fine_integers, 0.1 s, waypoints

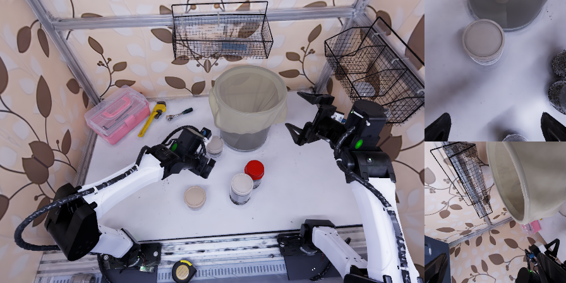R 293 -238 375, 84 49 -23, -37 20 -91, 93. L 283 50 146, 45 -33 -83, -61 -79 -1, 93. Camera -129 20 871, 56 -2 -83, -6 -100 -2
29338,-23791,37549,-13919,11850,-4743,9280,28262,5017,14557,26919,-9136,8242,9280

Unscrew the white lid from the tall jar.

28416,-22531,39149,-13537,12130,-3469,9280,21769,-2589,16557,25599,-13286,5604,9280
